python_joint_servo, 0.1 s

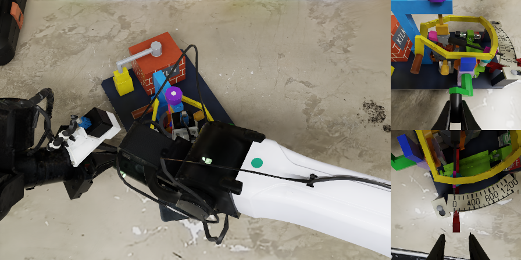R joints 62 103 86 -64 13 52, 200 6 124, 25 4 -97, 16 -99 0, 31. L joints -12 75 33 -4 40 34, 281 135 97, 37 -73 -57, -89 -45 0, 13. Camera 11 17 709, 46 -3 -89, -3 -100 2
right.servo_j([1.081, 1.794, 1.503, -1.116, 0.222, 0.910])
right.gripper.move(0.031)
left.servo_j([-0.206, 1.313, 0.568, -0.069, 0.689, 0.602])
left.gripper.move(0.013)

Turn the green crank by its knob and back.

right.gripper.move(0.032)
left.servo_j([-0.188, 1.346, 0.560, -0.014, 0.706, 0.616])
left.gripper.move(0.009)
